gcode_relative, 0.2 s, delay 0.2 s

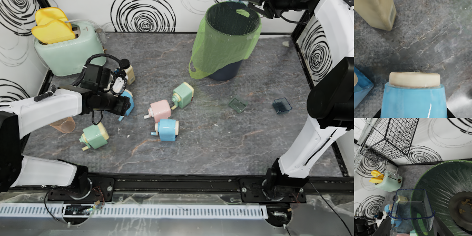R 484 -211 335, 56 73 -38, 32 -62 -71, 53. L 302 210 50, 49 -21 -85, -38 -92 0, 57. Camera -129 -1 703, 49 0 -87, 1 -100 0

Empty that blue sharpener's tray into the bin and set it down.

T1 G91 G1 X-7.7 Y1.1 Z0.0 A-0.2 B-0.7 C0.6 S49.6
T2 G91 G1 X0.0 Y0.0 Z0.0 A0.3 B0.0 C0.0 S78.4
